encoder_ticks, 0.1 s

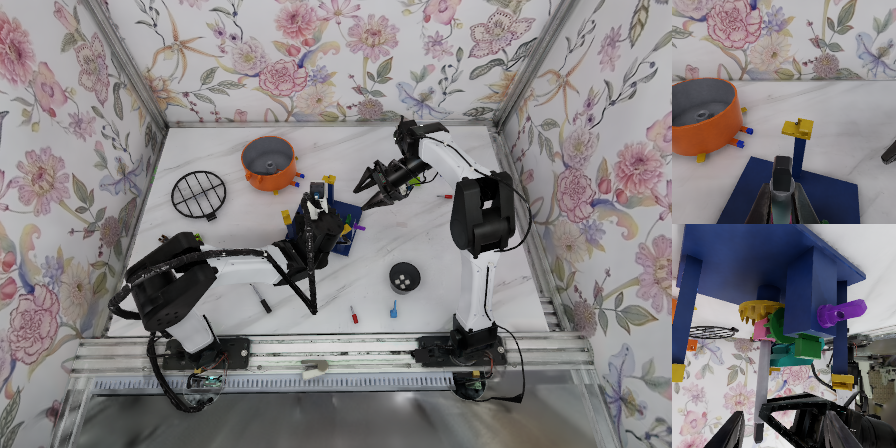R joints 14 121 101 -73 -54 81, 352 -73 147, -24 78 -58, -94 -33 -6, 49. L joints -57 94 45 25 -52 -19, 332 35 163, 97 -4 -26, -4 -100 0, 13. Camera -159 4 903, 50 -1 -87, -1 -100 0
2210,3429,3202,1214,1430,2974,49,1395,3122,2560,2336,1454,1830,13

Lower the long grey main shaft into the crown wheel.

2210,3429,3202,1214,1430,2974,49,1397,3140,2552,2358,1456,1830,0
